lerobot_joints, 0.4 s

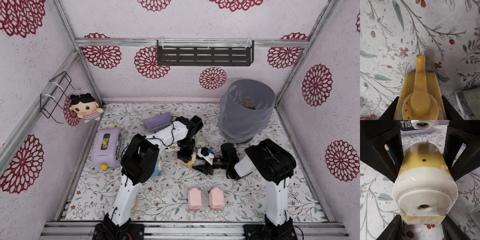R joints 25 120 38 51 -47 -22, 315 -20 16, 21 91 -36, 97 -23 -2, 54. L joints -39 127 104 -66 5 -115, 329 26 50, -3 -8 -100, 97 -24 -1, 48. Camera -131 59 879, 65 0 -76, 0 -100 0
{"right_j1.pos": 25.0, "right_j2.pos": 120.2, "right_j3.pos": 37.9, "right_j4.pos": 50.6, "right_j5.pos": -47.1, "right_j6.pos": -22.3, "right_grip.pos": 60, "left_j1.pos": -38.6, "left_j2.pos": 127.3, "left_j3.pos": 104.1, "left_j4.pos": -66.1, "left_j5.pos": 5.2, "left_j6.pos": -114.8, "left_grip.pos": 53}

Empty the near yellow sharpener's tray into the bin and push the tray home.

{"right_j1.pos": 24.9, "right_j2.pos": 120.3, "right_j3.pos": 37.9, "right_j4.pos": 51.5, "right_j5.pos": -46.9, "right_j6.pos": -21.7, "right_grip.pos": 60, "left_j1.pos": -38.7, "left_j2.pos": 128.3, "left_j3.pos": 103.4, "left_j4.pos": -64.8, "left_j5.pos": 5.2, "left_j6.pos": -114.9, "left_grip.pos": 41}
